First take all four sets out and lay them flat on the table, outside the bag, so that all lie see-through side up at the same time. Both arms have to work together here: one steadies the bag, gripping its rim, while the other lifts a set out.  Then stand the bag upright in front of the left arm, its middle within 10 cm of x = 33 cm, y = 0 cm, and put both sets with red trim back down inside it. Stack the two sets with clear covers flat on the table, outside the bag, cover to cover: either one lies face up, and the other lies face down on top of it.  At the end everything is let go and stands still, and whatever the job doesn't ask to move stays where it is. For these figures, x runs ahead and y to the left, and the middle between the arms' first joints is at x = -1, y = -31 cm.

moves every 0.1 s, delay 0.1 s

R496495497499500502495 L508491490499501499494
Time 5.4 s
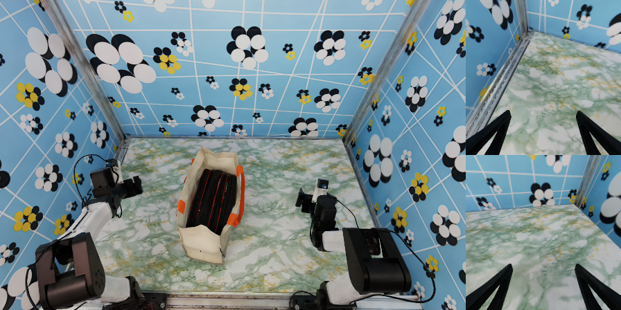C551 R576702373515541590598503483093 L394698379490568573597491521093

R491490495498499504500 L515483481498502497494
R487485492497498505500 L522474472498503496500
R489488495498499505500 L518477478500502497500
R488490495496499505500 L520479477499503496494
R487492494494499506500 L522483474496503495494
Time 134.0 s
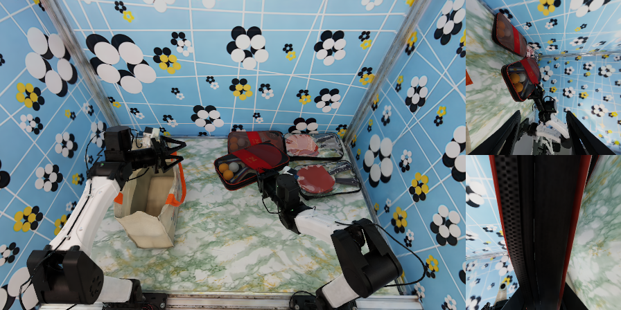C551 R522679381449523583507597477025 L462643376587524543525403503064

R477428480519470513490 L507480502505502491500
R476426478520469513490 L503482500505502495500
R480431484520477512490 L503485498505502497500
R481425484521477513490 L502489497504502498500
R486430488521483512490 L502490497504502498500
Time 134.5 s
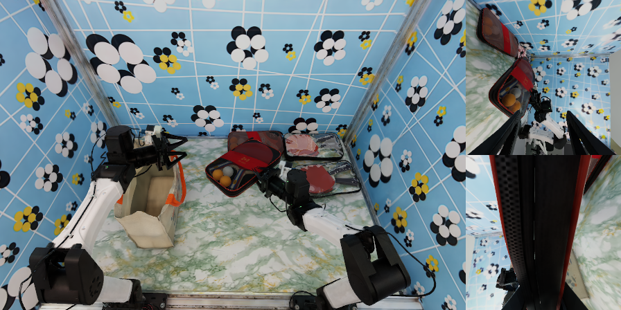C551 R516672376426517566504598480025 L463640377588517544519402502064

R485425486521480513490 L502492497503502499500
R484423484522478514490 L501494497502502499500
R486427486522481513490 L501496497
R483429485522479513490 L500497498
R481434484521477513490 L500498499
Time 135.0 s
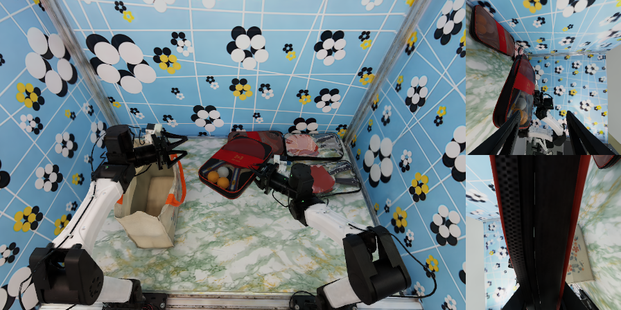C551 R512663373414507550499599484025 L464638377590515542517401499064

R485443487519481511490
R484448487518481511490
R485452487517482510490
R484454489517482510490
R489457490516486509490
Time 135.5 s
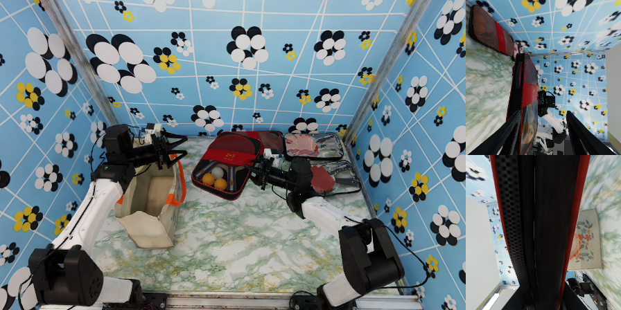C551 R505656372405499531494599486025 L464638376590515542517401499064

R490458489516487509490
R491460489516489509490
R490462490516489508490
R491464491515490508490
R490465490515489508490
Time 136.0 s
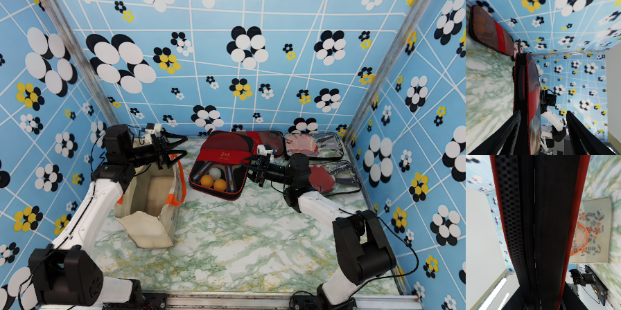C551 R502653371402494520491599487025 L464638376590515542517401499064

R489465489515489508490
R491468490514492507490
R494469490514494506490
R497471492513497506490
R498473494513498506490
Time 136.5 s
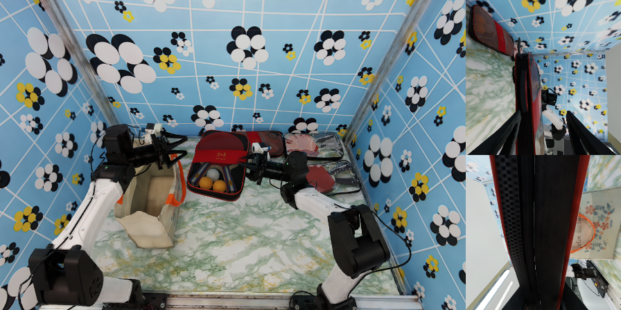C551 R500651369401491512490599487025 L464638376590515542517401499064

R498474495513499506490
R498474495513499505490
R499477496512499505490
R500481496510499504490
R501487497507500503490
